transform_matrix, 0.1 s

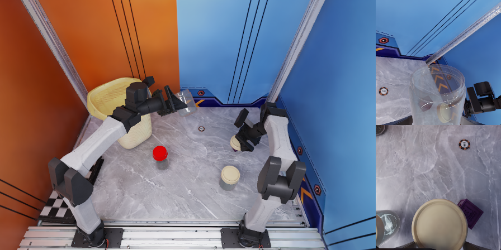R 360 -342 154, 25 43 -87, 87 -50 1, 69. L 420 -34 335, 58 -78 -24, -43 -54 72, 70. Camera -126 -67 881, 64 0 -77, 0 -100 0
right matrix: 0.427 0.868 0.254 0.360 0.754 -0.496 0.430 -0.342 0.499 0.008 -0.866 0.154; gripper: 0.069
left matrix: 0.691 -0.427 0.584 0.420 0.322 -0.541 -0.777 -0.034 0.647 0.725 -0.236 0.335; gripper: 0.070

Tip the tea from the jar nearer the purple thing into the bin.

right matrix: 0.425 0.868 0.255 0.360 0.754 -0.496 0.430 -0.342 0.500 0.010 -0.866 0.154; gripper: 0.059
left matrix: 0.573 -0.551 0.607 0.408 0.335 -0.519 -0.786 -0.063 0.748 0.654 -0.112 0.328; gripper: 0.060
